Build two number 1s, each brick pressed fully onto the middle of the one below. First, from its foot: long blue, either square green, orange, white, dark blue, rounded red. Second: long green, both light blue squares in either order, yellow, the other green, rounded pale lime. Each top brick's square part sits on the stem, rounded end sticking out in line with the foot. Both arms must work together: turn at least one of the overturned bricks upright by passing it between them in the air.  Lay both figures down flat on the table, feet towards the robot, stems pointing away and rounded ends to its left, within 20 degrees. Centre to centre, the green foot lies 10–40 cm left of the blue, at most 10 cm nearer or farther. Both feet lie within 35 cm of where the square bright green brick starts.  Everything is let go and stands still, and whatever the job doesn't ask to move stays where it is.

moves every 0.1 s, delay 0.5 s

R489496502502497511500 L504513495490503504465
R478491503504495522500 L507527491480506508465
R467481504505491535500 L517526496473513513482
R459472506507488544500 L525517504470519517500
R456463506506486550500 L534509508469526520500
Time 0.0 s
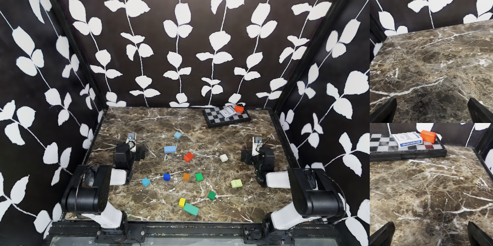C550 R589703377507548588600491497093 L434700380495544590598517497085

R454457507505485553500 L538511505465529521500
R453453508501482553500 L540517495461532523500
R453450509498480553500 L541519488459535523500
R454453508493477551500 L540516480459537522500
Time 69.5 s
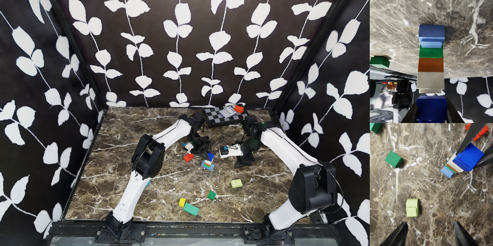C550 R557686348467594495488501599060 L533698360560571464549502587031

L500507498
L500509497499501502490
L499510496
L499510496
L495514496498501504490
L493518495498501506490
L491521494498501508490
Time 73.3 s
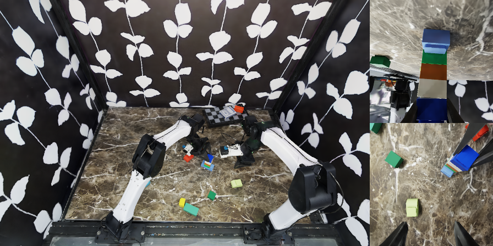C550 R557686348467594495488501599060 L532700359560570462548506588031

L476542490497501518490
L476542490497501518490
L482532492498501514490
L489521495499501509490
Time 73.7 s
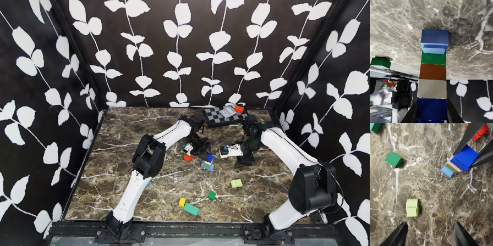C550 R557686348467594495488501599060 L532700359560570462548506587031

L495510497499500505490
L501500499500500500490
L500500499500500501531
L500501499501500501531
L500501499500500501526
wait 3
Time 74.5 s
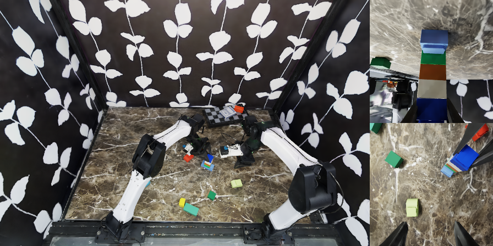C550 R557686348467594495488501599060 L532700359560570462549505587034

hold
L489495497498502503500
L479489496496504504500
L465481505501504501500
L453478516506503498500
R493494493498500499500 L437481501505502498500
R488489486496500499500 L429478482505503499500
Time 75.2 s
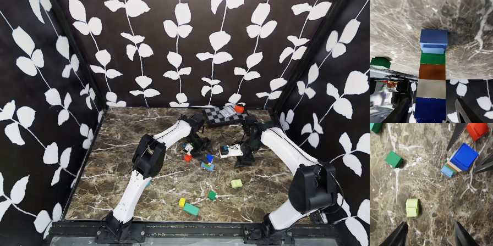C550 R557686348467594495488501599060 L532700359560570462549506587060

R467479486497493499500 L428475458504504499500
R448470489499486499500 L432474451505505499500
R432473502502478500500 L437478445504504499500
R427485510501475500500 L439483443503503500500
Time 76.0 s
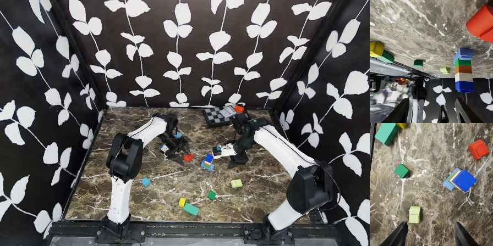C550 R541678346467594491473500596060 L498691349560570461549506587060

R472544532498479499500 L489497480
R480546532497482499500 L492498486
R486541531500487501500 L494498491
R489534532502491503500 L494498492
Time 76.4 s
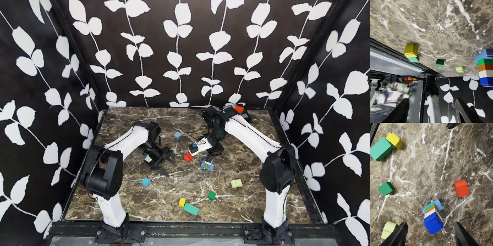C550 R518684357471594483450500587060 L485687335561570463548506588060

R498526517500495501500 L494498492
R504521506497497499500 L494498492
R505513495496498498500 L495498493
R502508494497498499500 L496499495
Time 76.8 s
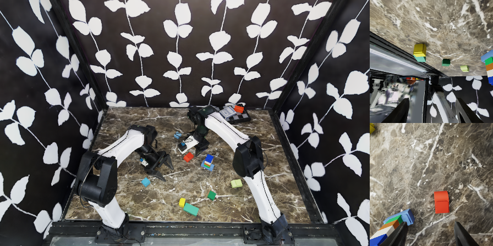C550 R508700370474594479436500577060 L484687332561570463548505588060

R502506494497498499500 L498500497
R501505495 L499501498
R500503496
R500503496
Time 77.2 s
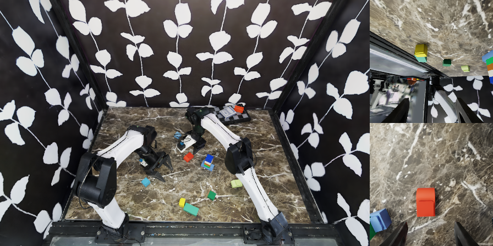C550 R508707375474594479434498575060 L483686330560571463549505587060

R500503496
R500503497
R500502498
hold
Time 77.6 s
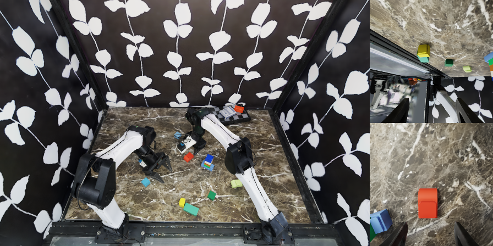C550 R509708375475594478433499574060 L482686330559571462549505587060

R499498499
R499498500
R499498500
R499498500
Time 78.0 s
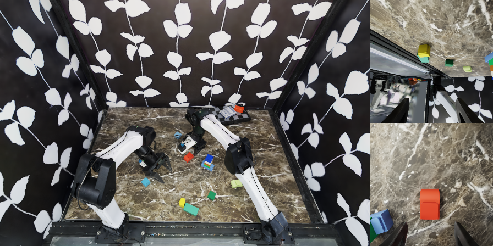C550 R509709374476594477432501574060 L482686330559571462549505587060

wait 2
R496503504502501502500
R493507507505501503500
R493515504504500503500
R495517502504500502500
R494509502505501503500
R493504502505501503500
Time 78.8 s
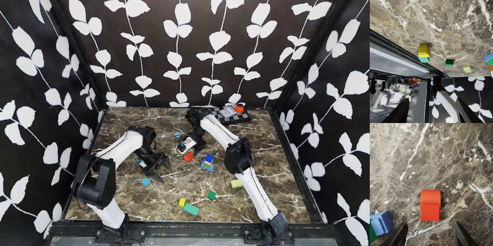C550 R509709374476594476432501574060 L482686330559571462549505587060

R492498502505500503500
R493500500503500502500
R494500500
R495500499
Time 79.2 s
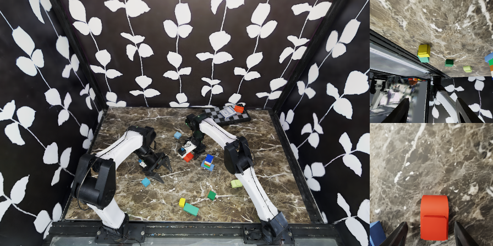C550 R510719372477594473432505574060 L482686330559571462549505587060

R495500499
R495500499
R495500499
R496500499
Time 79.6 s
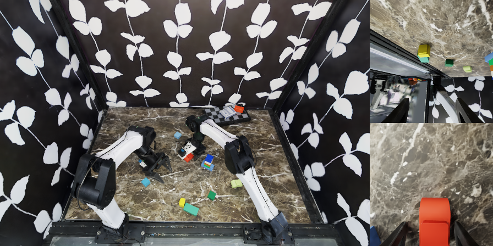C550 R509719372476594475432502574060 L482686330559571462549505587060

R496499499502500500460
R497499499501500500460
R500499499500500499460
R502499501500501499470
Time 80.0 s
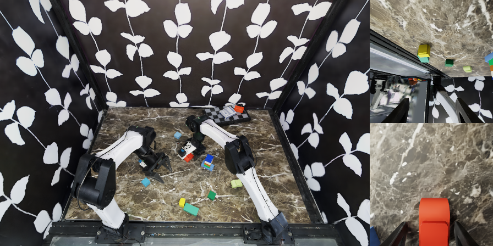C550 R509719372475594475432502574060 L482686330559571462549505587060

R503499501500501499470
R503499501500501499470
R503499501
R503499501
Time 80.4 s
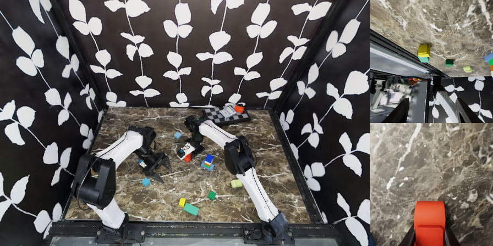C550 R507719372474594476432500573031 L482686330559571462549505587060

R503499501
R503499501
R502499501
R502499500
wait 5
R507489492496500496490
R512479483492500494490
R504457499499511497490
R492440519507521502490
R497435520510533502490
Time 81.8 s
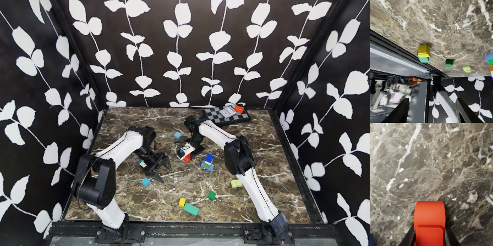C550 R508719372475594476432501574031 L482686330559571462549505587060

R507435513509542502490
R521445499505548502490
R525456498505552503490
R524468500505554505490
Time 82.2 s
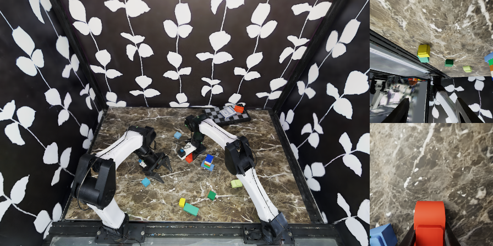C550 R510713371479595475438507578031 L482686330559571462549505587060

R522474501506555507490
R521479500506553509490
R522481498506550511490
R516491501508538511490
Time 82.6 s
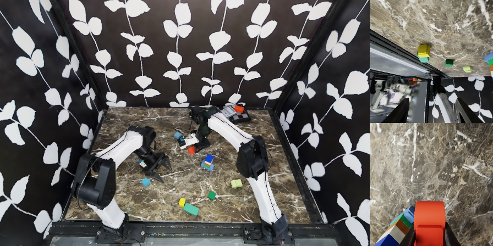C550 R517693368475596491475503597031 L482686330559571462549505587060

R510501503508526510490
R502511506506515507490
R498517507503508505490
R494510512504504505490
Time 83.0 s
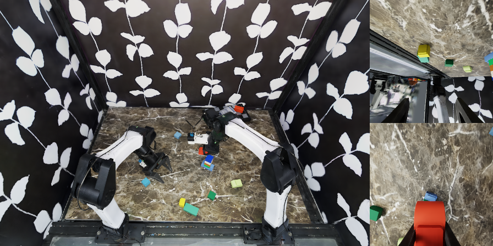C550 R528687361474596506526502596031 L482686330559571462549505587060

R492502513505502505490
R491497515506501505490
R491497513505500505490
R492497512505500504490
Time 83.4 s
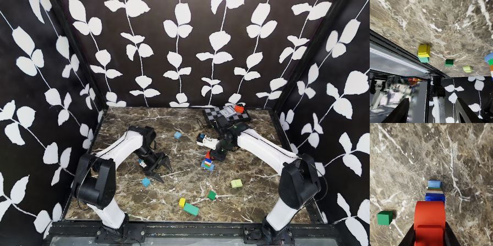C550 R534692356475596511546502589031 L482686330559571462549505587060

R492497511504500504490
R493498510503500504490
R495499507502500503490
R496499504
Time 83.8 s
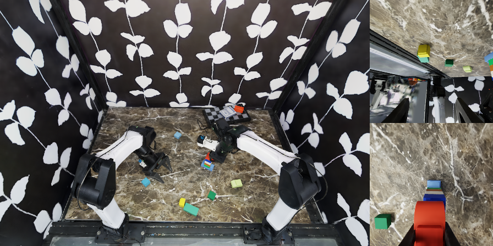C550 R534692357474596512548502588031 L482686330559571462549505587060

R497500501
R498501499
R498501499
hold
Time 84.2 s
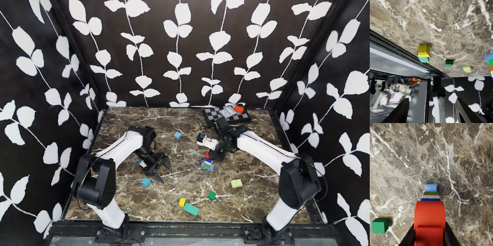C550 R533692359472595516548499588031 L482686330559571462549505587060

hold
hold
R499504500
R498507500
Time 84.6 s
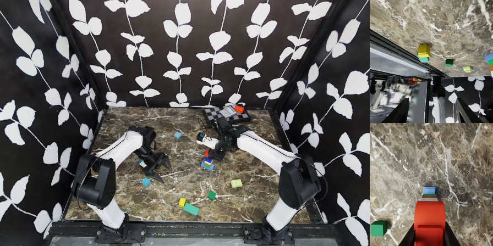C550 R532691359471594516548500588031 L482686330559571462549505587060

R496508500501500500490
R497507500
R499506499
R500505498
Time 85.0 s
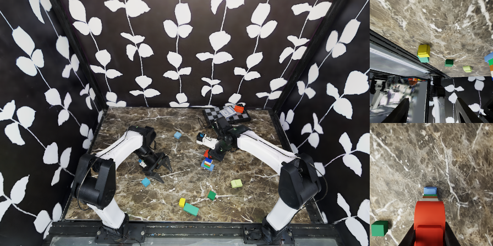C550 R532691359470594516548500588031 L482686330559571462549505587060

R500504498
R500504497
R500503498
R500502499
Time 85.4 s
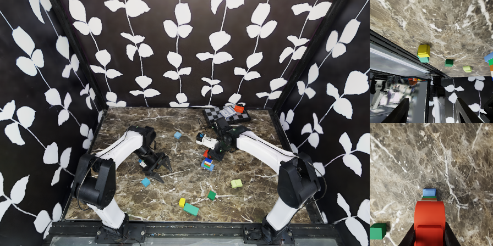C550 R532693360470594517548500588031 L482686330559571462549505587060

hold
hold
hold
hold
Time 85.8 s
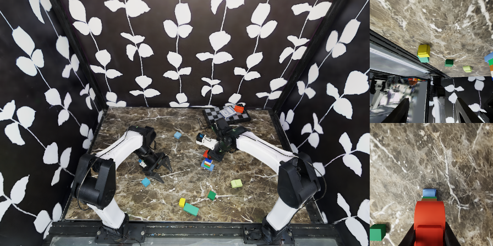C550 R531693360470594517548500588031 L482686330559571462549505587060

R501502500
R501504500499500499490
R501506500
R500508500498500499490
R500507500
R501507499498500498490
R504511495495500497490
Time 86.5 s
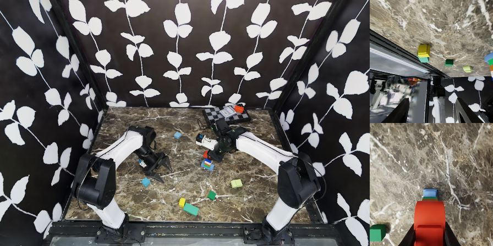C550 R532694360470594517548500588031 L482686330559571462549505587060

R507514492494500495490
R509517490493501494490
R508516491493501495490
R510515489493501495490
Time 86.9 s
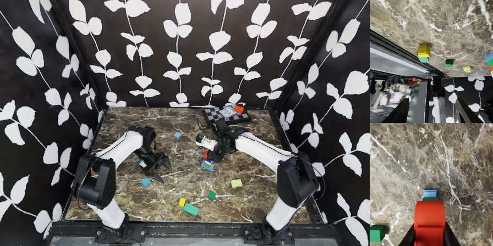C550 R531695360471594516548500588031 L482686330559571462549505587060

R511517487492500494490
R512519485491500493490
R514521484490501492490
R515523482489501492490
R515523481489500492490
R515523481489500492490
R515523481489500492490
R515523481489500492490
R515523481489500492490
R515523481489501492490
R515523481489501492490
R515523481489500492490
R515522481489500492490
R511517486491500494490
R508511491494500496490
R504505495497500498490
R501499500500500500490
R501500500500500499531
R502500500500500499531
R502501499500500499527
R502500499
R502500498
R502500499
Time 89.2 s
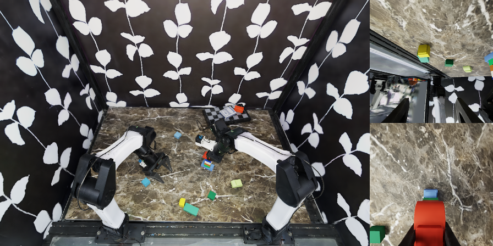C550 R531696360471594516548500588033 L482686330559571462549505587060

hold
R507491494497502498500 L506503520511500493532
R514481489495504496500 L512507540523501486532
R515460501509520501500 L512513564536500480516
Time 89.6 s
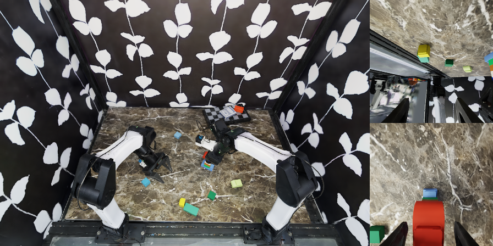C550 R531696360471595516548500588060 L482686330559571462549505587060

R514438517525535508500 L511517579544499476500
R514440513535546511500 L505519581546499477500
R513453504537551513500 L502520579545500478500
R509476497535553514500 L499518565538501483500
R509487499535556515500 L498515552533501487500
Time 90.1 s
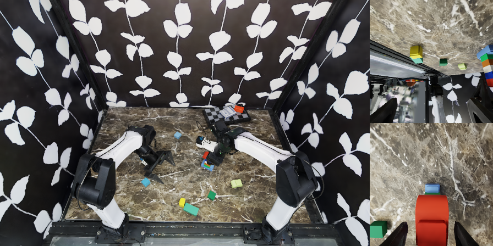C550 R534695357476596513552501586060 L484688337566570473548488587092

R506492501536556517500 L498510536524501491500
R505494501538556519500 L498508524517501494500
R502500500537552517500 L499506516511501496500
R501511498535548514500 L499505511507501498500
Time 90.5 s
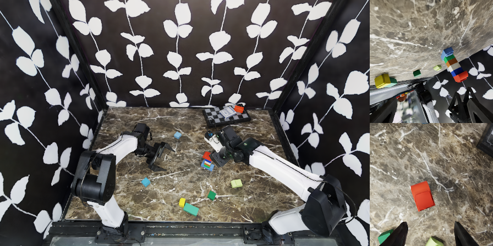C550 R537683353482584551581484557060 L483695356580560500538450578092

R500515499531543511500 L500504508505501499500
R499511500530538510500 L500504507505501499500
R494503504529533510500 L500504507504501499500
R492503504527528509500 L499504507504501499500
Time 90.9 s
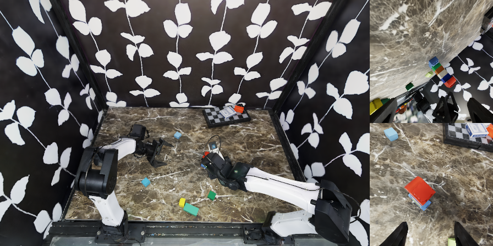C550 R535687348504566575598481511060 L483698363583554509534436569092

R485509507522520506500 L499504505503501499500
R477513511517512504500 L499502504
R489508513512507501500 L500499503
R504501513508505498500
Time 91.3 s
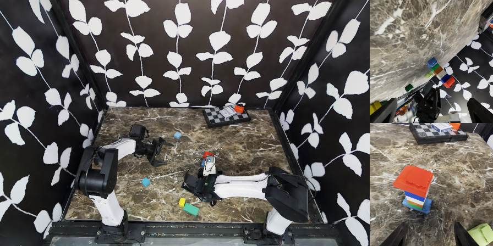C550 R532699346531550581595487471060 L483698364584554510534434567092

R511494510506503497500
R509492508505502496500
R507493506504500495500
R505493504504500495500
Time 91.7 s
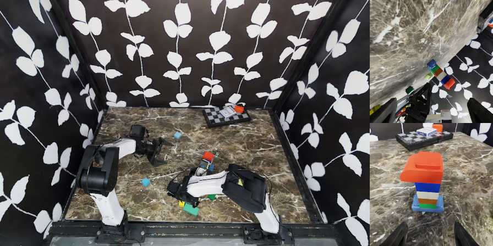C550 R524707348543541581589498454060 L483699365584553511534432565092

R505493504503500495500
R505493504503500495500
R504495503503499495500
R503497502502500496500
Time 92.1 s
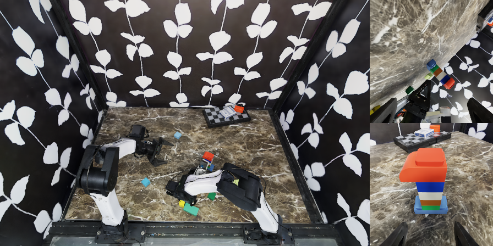C550 R526707349544540581588501452060 L483699365584552510534432565092

R501498501
hold
R499499501
R498498501
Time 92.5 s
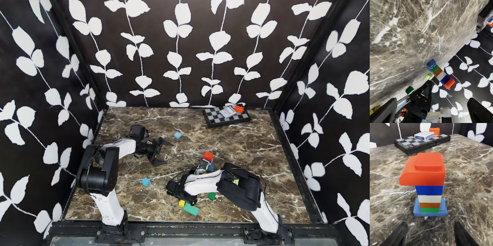C550 R526706350545537582588500452060 L483699365584552510534432565092

R498499501
hold
hold
hold
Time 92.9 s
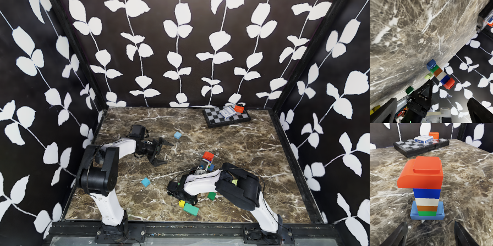C550 R527706350546534582588497452060 L483699365584552511534432565092

hold
R498502507500499501500
R496504516500498502500
R499505522
